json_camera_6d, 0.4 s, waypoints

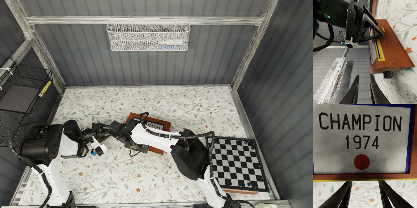R -74 200 884, 15 32 93, 95 20 -22, 60. L -212 127 888, 96 -20 20, -2 65 76, 25. Camera 882, 0 -63 -77
{"right": {"position": [-0.074, 0.200, 0.884], "rotation": [0.263, -0.924, 0.278, 0.953, 0.204, -0.224], "gripper": 0.060}, "left": {"position": [-0.212, 0.127, 0.888], "rotation": [0.277, 0.737, -0.617, -0.023, 0.647, 0.762], "gripper": 0.025}}

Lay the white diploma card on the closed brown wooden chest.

{"right": {"position": [-0.084, 0.194, 0.862], "rotation": [0.283, -0.919, 0.276, 0.951, 0.231, -0.204], "gripper": 0.060}, "left": {"position": [-0.212, 0.127, 0.888], "rotation": [0.277, 0.738, -0.616, -0.024, 0.646, 0.763], "gripper": 0.026}}
